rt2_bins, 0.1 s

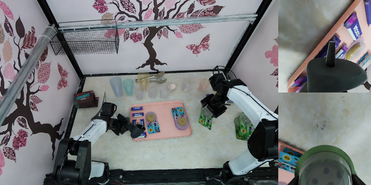R 311 -259 142, 9 5 -99, -85 -52 -10, 64. L 261 187 66, 27 -56 -78, 69 -45 57, 33. Camera -120 76 886, 60 5 -79, 2 -100 -5

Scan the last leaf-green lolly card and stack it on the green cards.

0 128 117 127 125 126 129 103 128 128 128 128 128 128 255
